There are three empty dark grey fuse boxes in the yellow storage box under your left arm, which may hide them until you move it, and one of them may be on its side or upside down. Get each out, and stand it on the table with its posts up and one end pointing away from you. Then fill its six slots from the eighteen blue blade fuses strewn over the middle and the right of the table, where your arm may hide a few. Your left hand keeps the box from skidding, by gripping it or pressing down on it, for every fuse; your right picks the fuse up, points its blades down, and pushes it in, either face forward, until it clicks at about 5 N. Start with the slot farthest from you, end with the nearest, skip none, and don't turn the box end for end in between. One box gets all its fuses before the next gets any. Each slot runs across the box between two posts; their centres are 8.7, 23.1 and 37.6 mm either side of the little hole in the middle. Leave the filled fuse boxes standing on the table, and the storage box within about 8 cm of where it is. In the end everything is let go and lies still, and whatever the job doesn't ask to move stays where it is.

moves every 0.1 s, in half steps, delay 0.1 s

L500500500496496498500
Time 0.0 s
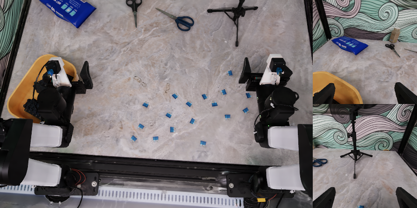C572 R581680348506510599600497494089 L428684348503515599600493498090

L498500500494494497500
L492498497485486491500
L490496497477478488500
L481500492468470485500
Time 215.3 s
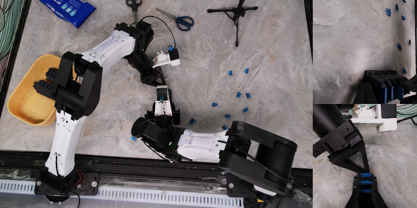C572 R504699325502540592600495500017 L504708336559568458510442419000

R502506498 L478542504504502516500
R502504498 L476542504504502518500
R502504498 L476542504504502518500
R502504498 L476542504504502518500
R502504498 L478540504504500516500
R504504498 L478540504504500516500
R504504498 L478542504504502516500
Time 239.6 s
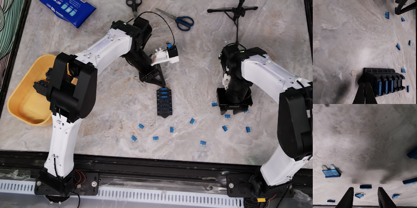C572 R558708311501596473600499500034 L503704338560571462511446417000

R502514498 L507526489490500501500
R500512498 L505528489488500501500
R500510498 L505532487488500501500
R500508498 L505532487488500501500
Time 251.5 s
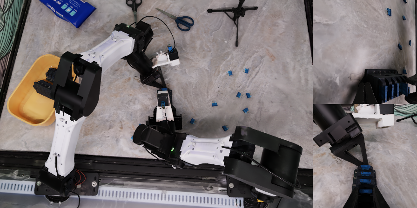C572 R505700320500541591600494503025 L504708336560569458511441420000

R496498500 L480542504504502516500
R494476501501498506500 L478542504504502516500
R494458501503498506500 L478542504504502516500
R498442500501500506500 L478542504504502516500
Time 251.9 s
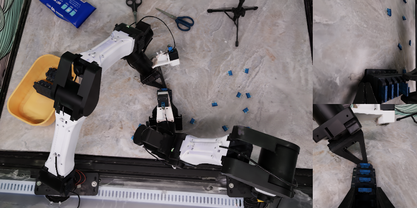C572 R505701320500541591600493503030 L504708336560569458511441420000

R502426500498500504500 L478542504504502516500
R514432497492500503500 L488514505507502509500
R526444495484500502500 L497484508508500501500
R539460492478500498500 L505458510512500495500
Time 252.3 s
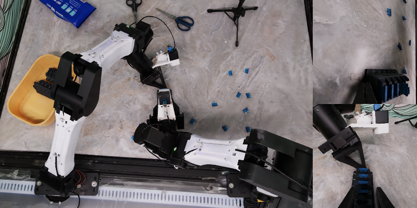C572 R506694319500542591600494503030 L504708336560569458511441420000

R559472488470502499500 L503450512513500493500
R573476483462502500500 L500444516517500492500
R569480483464500500500 L500444516517500492500
R576488476460500498500 L496434519521500490500
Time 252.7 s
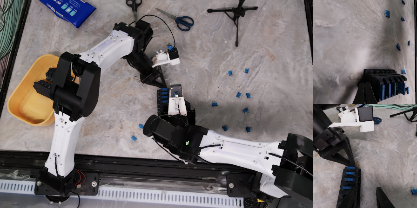C572 R515689319501554584600495502030 L504706337560569460511443419000

R581498470455498496500 L492428521523500490500
R575500470459498496500 L490430519521500492500
R577498468453496497500 L485430514528502497500
R577500466447494495500 L479434506531500505500
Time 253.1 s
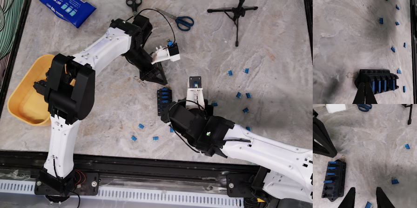C572 R527687317503569573600497499030 L505700338562569463508448415000

R566498471441494496500 L469444491542500516500
R544490478441492498500 L466450485551500523500
R520488482442490502500 L466462481557498529500
R514496481440488500500 L474470484561498530500
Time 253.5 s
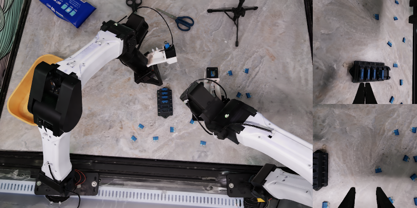C572 R538687316506585552600496496030 L500693333558577473510461409000

R514502479436488498500 L475480488561494532500
R514500479436490498500 L476484496561492532500
R514494479440490500500 L474484499563490532500
R516492474442490502500 L474480501565490532500
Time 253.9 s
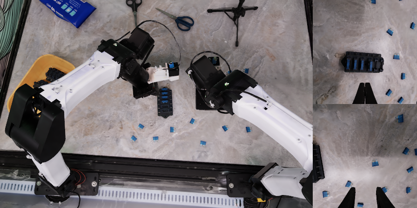C572 R540688317506597525600494497030 L498692324544589490511484402000

R513490473452490503500 L474478501565490530500
R509488473462492504500 L474474505567488530500
R505488473474492503500 L480478504567486528500
R502486478484492502500 L486480501567486528500
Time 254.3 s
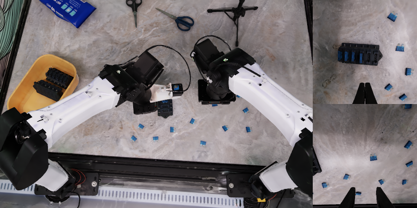C572 R542689317506600505600494498030 L495692317529595512509510401000

R502486484490492503500 L498486498567486526500
R501486490494494503500 L508488495569484525500
R499486492496494502500 L514490495569484523500
R499486494 L518488494570482521500
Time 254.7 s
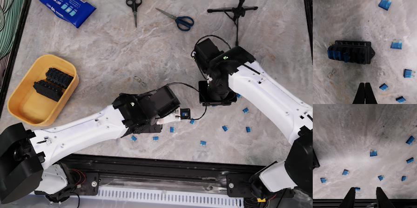C572 R542688315505600501600495501030 L497694308515593535502535406000

R502490496 L514498501566480520500
R502494498 L510504503562480518500
R502496500 L500494518549480509500
R500496502 L501492530540482502500
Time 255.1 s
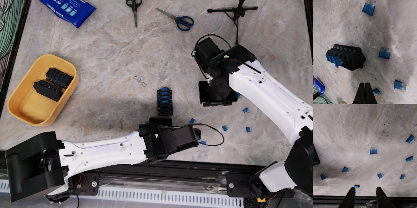C572 R542687314505600499600495503030 L501699301503583555495556417000

R498496502 L506492538532486497500
R498496502 L508494535528488495500
R500496502 L510496535523490494500
R498496502 L507492533521492492500
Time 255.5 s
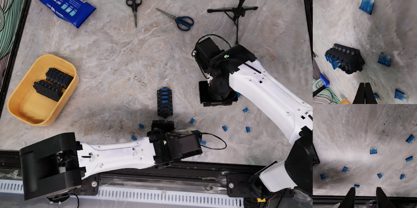C572 R542687314505600499600495503030 L502702302499578562495562422000

R498496502 L507494533520492494500
L503494530518492494500
L501496530516494496500
L501494532516494496500
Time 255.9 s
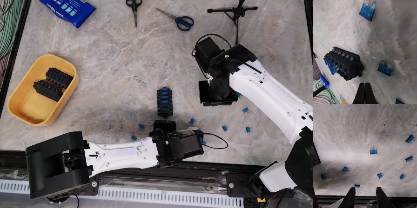C572 R542687314505600499600495503030 L504704303500577563497563423000

L499492530516494496500
L497492528516494498500
L495492529514494499500
L495488527514494499500
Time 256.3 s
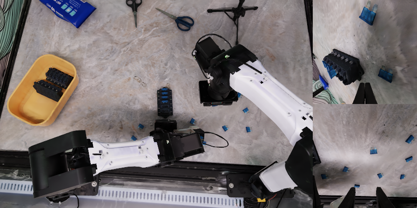C572 R542687314505600500600495503030 L504705304500577564498564423000

L493486527514494499500
L492486523514494499500
L494486523514494499500
L492486523514494501500
L492486523514496501500
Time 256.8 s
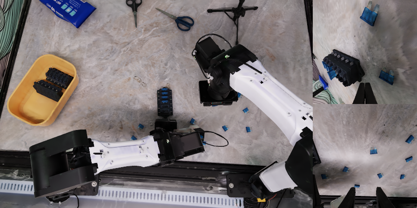C572 R542687314505600500600495503030 L505705305500577564498564423000

L494486521514496501500
L495490515510496499500
L499490510508498499500
L498494504
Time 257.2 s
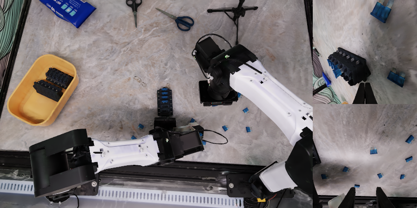C572 R542687314505600500600495503030 L504704307499574568499568426000

hold
hold
hold
hold
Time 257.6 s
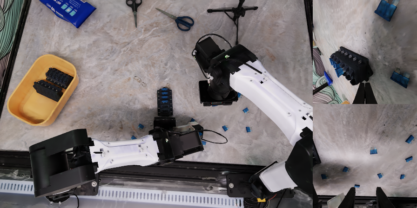C572 R542687314505600500600495502030 L503704308498572569499569428000

hold
R486500501 L502498502
R474500503 L505498506502498498500
R446506507 L505498510
R426516505 L505500514506498497500
R422526504494502497500 L505500514506496497500
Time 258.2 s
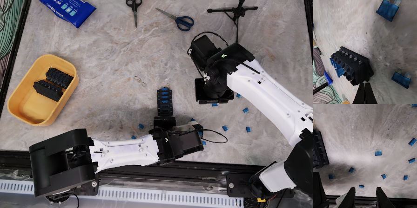C572 R537685316503600503600497503030 L503704308498572569500569428000

R424532503491504495500 L505502512506498497500
R424532505494504497500 L503506510
R418534506494504497500 L503510510504498500500
R444532500493504495500 L501510506
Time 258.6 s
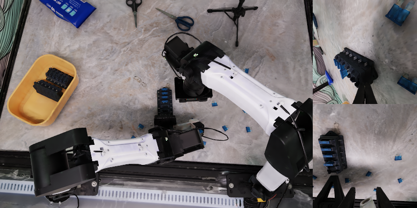C572 R523687318503600503600497503030 L504703310499570571503571430000

R442534502493504495500 L498514504
R442538504491504495500 L498514502500500504500
R438538506493504495500 L498514502
R452544499491502493500 L496518500499500506500
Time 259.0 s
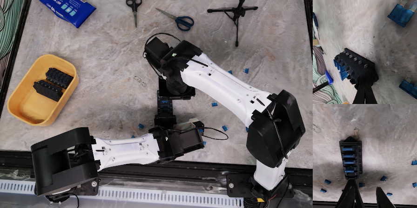C572 R512689320502600503600498502030 L504704310499570572503572430000

R469546493491502493500 L494520501499500508500
R485542495491502493500 L494522501499500508500
R493540495491502493500 L494522501499500508500
R493536495493500495500 L494520501499500508500
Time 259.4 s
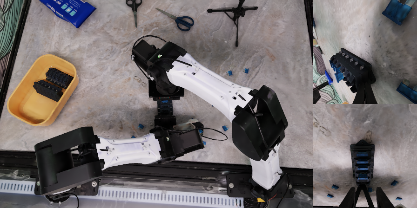C572 R506693321503600503600497501030 L504706310497570571501571430000

R495534494493500495500 L494518501499500506500
R495530494494498497500 L496514500
R497528492493498495500 L498510500
R497528492493498495500 L498510500
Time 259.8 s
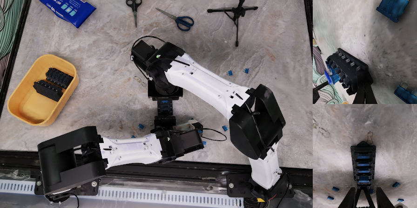C572 R506694322503600502600497501030 L503707310496570571500571430000

R499528492493498495500 L498510500
R499526492493498495500 L498508500
R499522492494498497500 L500504500
R499512494 L496510496496500504500
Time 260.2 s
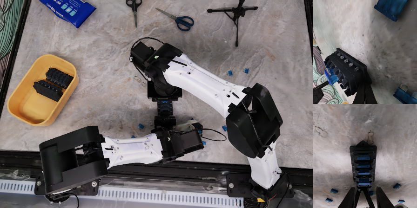C572 R505696321505600501600495501030 L503708310496570571500571430000

R500504496 L493516491493500507500
L493516491492500505500
L493520487488502505500
L488526483487502507500
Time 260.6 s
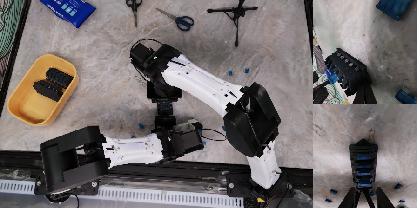C572 R505697321505600500600495502030 L503708311495569572500572431000

L486530481485502508500
L486532481485502508500
L484536477483502510500
L480538476481502512500
L480540476481502512500
L480538476481502512500
L480538476481502512500
L480538476481502512500
L480538476481502512500
L480538476481502512500
L480538476481502512500
L480538476481502512500
L480538476481502512500
R500502498500500500480 L480538476481502512500
R498504498500500500480 L480538476481502512500
R498506498500500500487 L480538476481502512500
R498508498 L480538476481502512500
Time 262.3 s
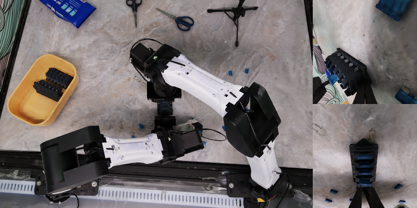C572 R505697321505600500600495502009 L503708311495569572500572431000

R498512498498500500500 L480538476481502512500
R498514498 L480538476481502512500
R498514500498502498500 L480538476481502512500
R498512500 L480538476481502512500
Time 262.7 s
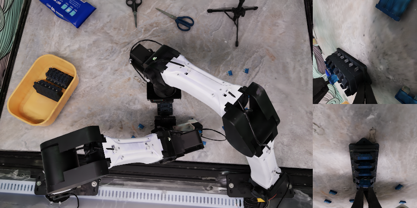C572 R505698320505600499600495502005 L503708311495569572500572431000

R500516500498500498500 L480538476481502512500
R500520498498500498500 L480538476481502512500
R503544494493502495500 L480538476481502512500
R507564491491502491500 L480538476481502512500
R509570489489502489500 L480538476481502512500
R515582484487502487500 L480538476481502512500
R516592480484502485500 L480538476481502512500
R518600478482502484500 L480538476481502512500
R520606478482502482500 L480538476481502512500
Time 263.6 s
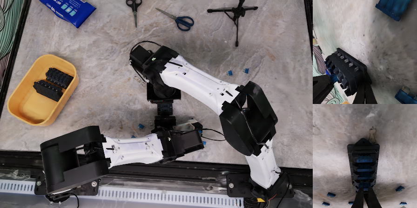C572 R505700320506600498600494502005 L503708311495569572500572431000

R522610478482502482500 L480538476481502512500
R520606478482502484500 L480538476481502512500
R522606476482502484500 L480538476481502512500
R522610476482502484500 L480538476481502512500
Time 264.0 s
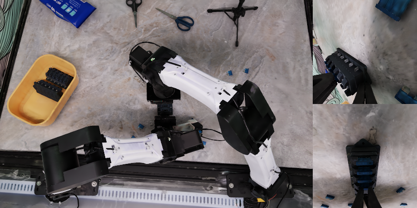C572 R505701320507600497600493502005 L503708311495569572500572431000

R524616474482502482500 L480538476481502512500
R526620473480502482500 L480538476481502512500
R526618473480502482500 L480538476481502512500
R526616473482502482500 L480538476481502512500
R526612473482502482500 L480538476481502512500
R524612474482502482500 L480538476481502512500
R524612474482502482500 L480538476481502512500
R524612474482502484500 L480538476481502512500
R524612474482502484500 L480538476481502512500
R524612474482502484500 L480538476481502512500
R526614473482502482500 L480538476481502512500
R522600478484502483500 L480538476481502512500
R520584482487502487500 L480538476481502512500
R515558488493502491500 L480538476481502512500
R512534495497502494500 L480538476481502512500
R508512501500502498500 L480538476481502512500
R516482496500504498500 L488518483486502505500
R521448492500504500500 L495498490492502499500
R533438485496516500500 L504478498497500492500
R544430478492526501500 L512458503503500486500
